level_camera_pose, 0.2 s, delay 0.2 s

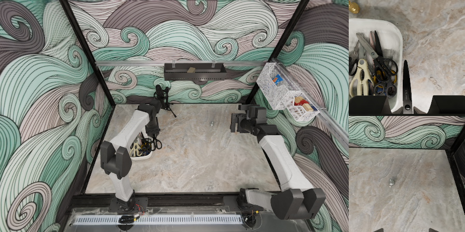R 359 660 467, -1 66 75, 100 -1 2, 73. L -122 723 449, -4 97 24, 98 -1 20, 15. Camera 878, 0 76 65, 100 0 0
R590665367499566575600499502073 L469681362496597524598499520015

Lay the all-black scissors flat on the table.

L472682362495598521598501520000
